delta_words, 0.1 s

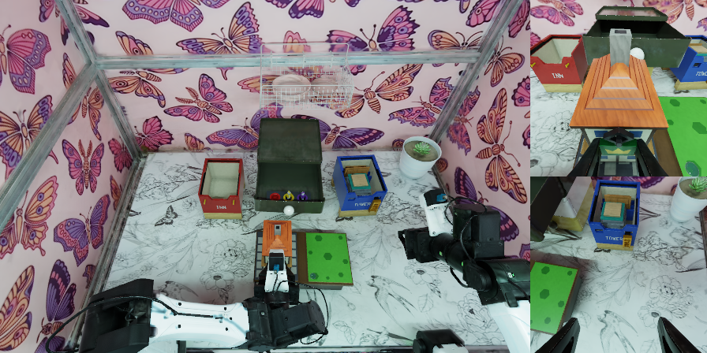R 347 650 359, -11 70 71, 99 0 15, 71. L 20 738 320, 4 29 96, 100 -2 -4, 29. Camera 906, -1 77 64, 100 1 0

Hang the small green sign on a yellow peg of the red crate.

R right 0 close 1 L left 2 up 7 near 1 tipright 1 close 4
